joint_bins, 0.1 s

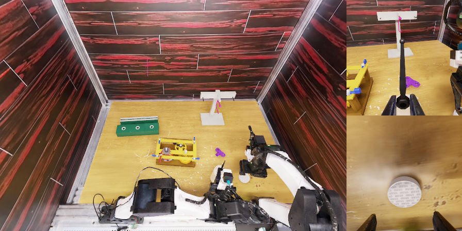R joints -1 69 39 -61 0 6, 166 -307 63, 0 0 -100, -13 -99 0, 68. L joints -93 121 74 10 -81 -36, 148 -150 154, 98 -18 -9, -18 -98 -1, 14. Camera -124 62 885, 63 0 -77, 0 -100 -1

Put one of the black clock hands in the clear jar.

128 128 128 128 128 128 185 128 128 128 128 128 128 0
